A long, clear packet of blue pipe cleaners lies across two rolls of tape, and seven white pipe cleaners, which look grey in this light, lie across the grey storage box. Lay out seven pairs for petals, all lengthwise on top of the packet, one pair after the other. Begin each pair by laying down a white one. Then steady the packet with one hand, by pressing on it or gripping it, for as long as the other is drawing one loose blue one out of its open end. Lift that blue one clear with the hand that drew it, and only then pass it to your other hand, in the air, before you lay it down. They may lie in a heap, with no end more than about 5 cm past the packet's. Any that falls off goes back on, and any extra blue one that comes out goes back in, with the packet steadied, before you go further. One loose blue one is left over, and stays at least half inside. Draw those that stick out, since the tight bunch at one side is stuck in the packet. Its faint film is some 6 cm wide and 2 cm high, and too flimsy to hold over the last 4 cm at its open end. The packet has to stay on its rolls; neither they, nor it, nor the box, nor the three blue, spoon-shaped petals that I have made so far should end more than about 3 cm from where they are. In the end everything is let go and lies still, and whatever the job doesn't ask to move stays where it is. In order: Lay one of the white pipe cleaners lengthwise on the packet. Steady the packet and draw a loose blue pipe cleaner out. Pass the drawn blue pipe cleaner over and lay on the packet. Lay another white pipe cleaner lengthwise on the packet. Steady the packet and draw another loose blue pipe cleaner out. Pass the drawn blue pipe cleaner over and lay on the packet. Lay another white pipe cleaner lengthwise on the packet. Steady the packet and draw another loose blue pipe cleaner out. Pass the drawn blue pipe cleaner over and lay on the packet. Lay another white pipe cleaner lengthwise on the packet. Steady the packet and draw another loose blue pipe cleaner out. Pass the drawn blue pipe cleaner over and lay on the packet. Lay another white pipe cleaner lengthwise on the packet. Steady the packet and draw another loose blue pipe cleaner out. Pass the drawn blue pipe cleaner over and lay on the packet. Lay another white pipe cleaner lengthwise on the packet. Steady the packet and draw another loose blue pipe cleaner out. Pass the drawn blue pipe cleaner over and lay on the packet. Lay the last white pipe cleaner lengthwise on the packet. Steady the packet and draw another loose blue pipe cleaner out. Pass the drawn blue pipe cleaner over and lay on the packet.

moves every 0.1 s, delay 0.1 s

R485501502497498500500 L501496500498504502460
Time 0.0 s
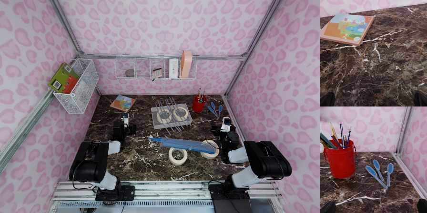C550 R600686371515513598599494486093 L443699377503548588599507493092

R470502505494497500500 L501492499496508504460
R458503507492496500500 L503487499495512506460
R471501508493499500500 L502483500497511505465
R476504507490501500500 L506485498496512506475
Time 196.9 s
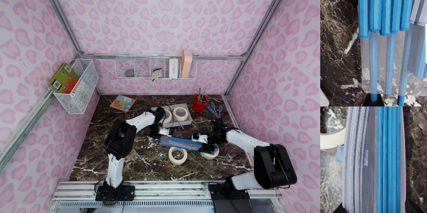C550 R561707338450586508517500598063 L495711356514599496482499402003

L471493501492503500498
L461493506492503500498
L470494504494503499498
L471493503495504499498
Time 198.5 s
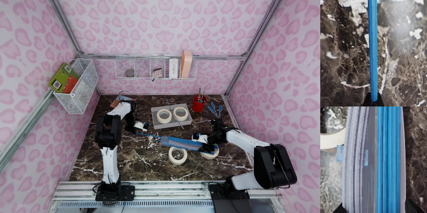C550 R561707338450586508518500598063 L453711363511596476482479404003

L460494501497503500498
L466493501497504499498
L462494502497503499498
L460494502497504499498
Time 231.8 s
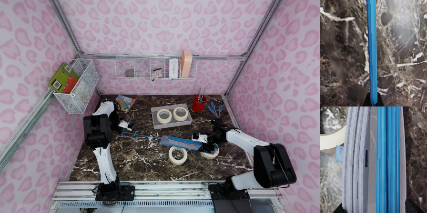C550 R561708339451586509518501598063 L428709363511597478482480404003

L468500497494502499498
L472498496494502498498
L483487496498501497498
L492477493501500496498
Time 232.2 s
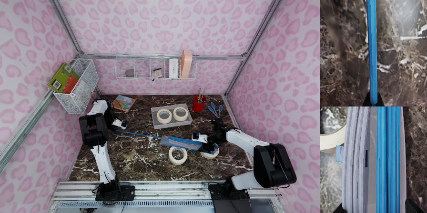C550 R561708339451586509518501598063 L419708366511597479483481403003

L505467498503501496498
L514455508508501497498
L523452518510501496498
L531456522510501496498
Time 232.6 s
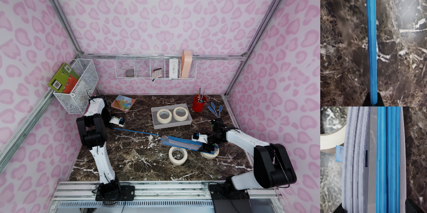C550 R561708339451587508518501598063 L418701368512598484483486402003

L527471513505500495498
L517484502501499496498
L506493493498498496498
L501495493498498497498
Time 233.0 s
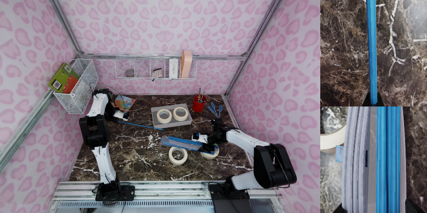C550 R561708339451587508518501598063 L426693375513599493480495402003

L501495493498498497498
L501494493498498498498
L500495494
L499495496
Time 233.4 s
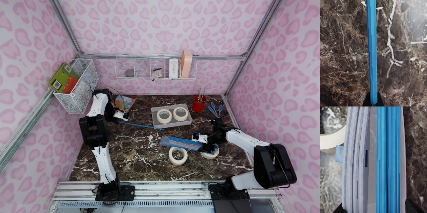C550 R561708339451587508518501598063 L426693373514599491481493402003

L499496499
L500496500
L500497501
L500498502
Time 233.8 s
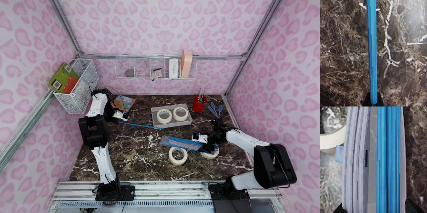C550 R561708339451587508518501598063 L426692373515598490482493402003

L500499502
hold
hold
hold
R500500500501500500527
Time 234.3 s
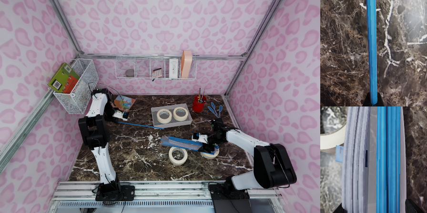C550 R561708339451587508518501598063 L426692373515598491482494402003

R500500500500500500527
R499499501501500500516
R498497504
R498497505
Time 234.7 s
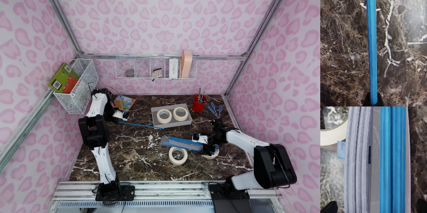C550 R562708337452588507518502598089 L426691373515598491482494402003

R498497505
R498490504 L507501501501500500498
R497483504 L513501501502498500498
R498471504 L525501499503497500498
R498461504 L537502496503497499498
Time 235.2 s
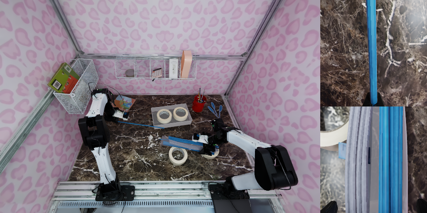C550 R562706338452587509518500598089 L427691373515599492484495401003

R500464506 L546502494502498499498
R501471507 L547503494502497499498
R502479507496500501500 L546504494501497499498
R501488504495500501500 L531505496501496499498
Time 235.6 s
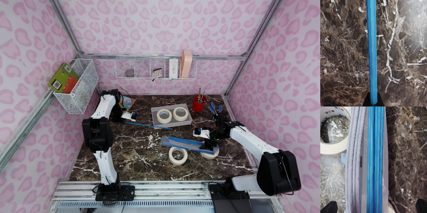C550 R562695342452587512518497598089 L441690371515599494483497401003

R503494510496500501500 L531505496501496499498
R503498515496499501500 L534505494501497499498
R504497522497499501500 L540505492
R502497518 L533504494
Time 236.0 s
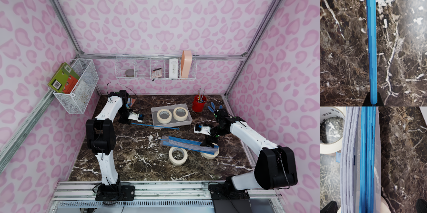C550 R563693347453588510519499598089 L454691368515599495485498401003

R500497509 L533504495
R498499501 L534504494500497499498
R498499500 L540505491
R498499501 L532505492
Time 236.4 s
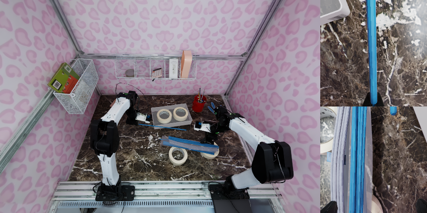C550 R564692348453588509518499598089 L463690367515599496485498401003

R498499501 L532504492
R498499502 L533504493
R498499501 L540504491
L532504493
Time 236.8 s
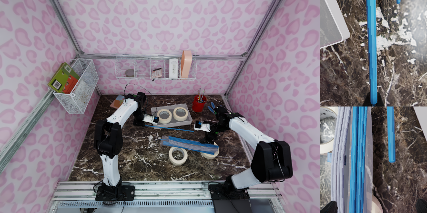C550 R563692349452587508518500598089 L476690364515599496485498401003

L532504495
L534504497
L541504496
L547507495500499501498
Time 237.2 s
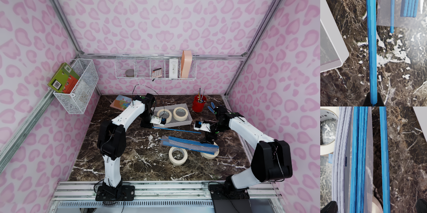C550 R563692349451587508518501598089 L485689361516599496485499401003

L547512494
L542515495497498503498
L527516496497497504498
R500500501500500500460 L522514497498498503498
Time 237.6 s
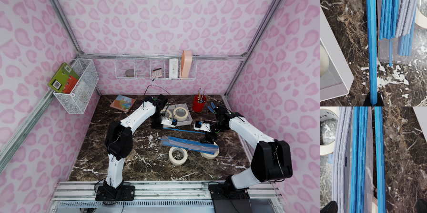C550 R563692349451587508518501598089 L502688359518598497484500401003

R500500500500500500460 L518514498499499503498
R500500500500500500474 L519513499499500503498
R500500500500500500494 L519514499499501503498
L515515500499501503498
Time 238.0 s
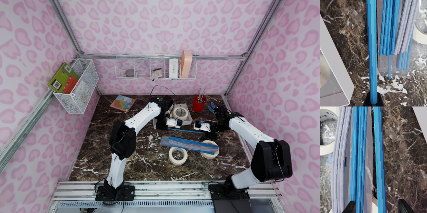C550 R563692349451587508518501598046 L507688358518598497484500401003

L511515500499501504498
L510515500499501504498
L510515500499501503498
L510515500499501503498
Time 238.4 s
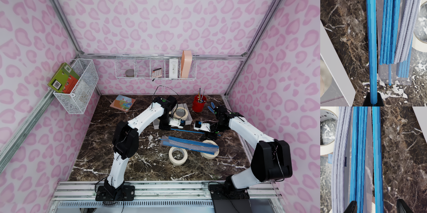C550 R563692349451587508518501598045 L511688357518598497483500401003

L510516500499501503498
L508515501499500503498
L505516501499500503498
L503515502499500504498
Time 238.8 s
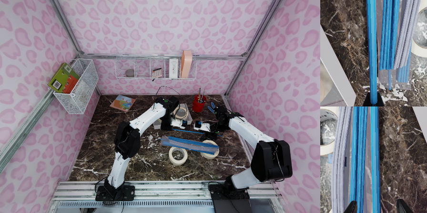C550 R563692349451587508518501598045 L513688357518598497483501402003

L502515502499500503498
L502515502499501503498
L502516502499501503498
L502514502499501503498
